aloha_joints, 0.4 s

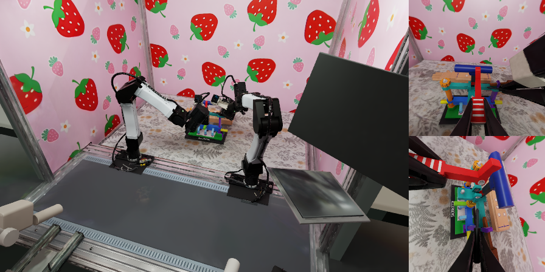R joints 28 73 54 -26 -25 -58, 281 -81 189, 38 67 -64, 89 -8 45, 10. L joints -80 90 53 4 -77 -38, 222 -2 217, 99 -1 -13, 0 -100 8, 17. Camera -871 -350 872, 78 25 -58, 30 -95 0
[-1.397, 1.577, 0.917, 0.063, -1.349, -0.661, 0.18, 0.486, 1.270, 0.936, -0.446, -0.434, -1.020, 0.11]

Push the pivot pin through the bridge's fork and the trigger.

[-1.373, 1.603, 0.891, 0.067, -1.361, -0.641, 0.00, 0.488, 1.290, 0.918, -0.397, -0.424, -1.027, 0.00]
